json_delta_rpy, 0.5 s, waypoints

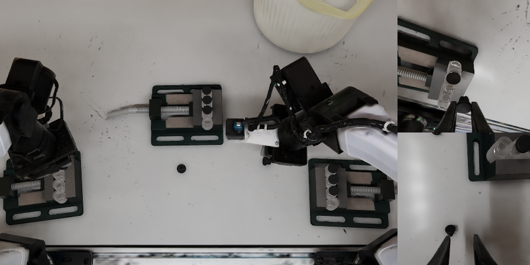R 226 -119 65, 9 34 -93, 100 -5 8, 27. L 183 257 94, -3 -8 -100, 46 -89 6, 17. Camera -34 3 878, 33 1 -94, 0 -100 -1

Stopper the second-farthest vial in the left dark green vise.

{"right": {"position": {"x": -16.7, "y": -21.5, "z": -32.0}, "rotation": {"roll": -6.2, "pitch": 4.8, "yaw": 1.0}, "grip": 0.30}, "left": {"position": {"x": -6.1, "y": 14.2, "z": -12.3}, "rotation": {"roll": 3.9, "pitch": -1.1, "yaw": -4.9}, "grip": 0.00}}
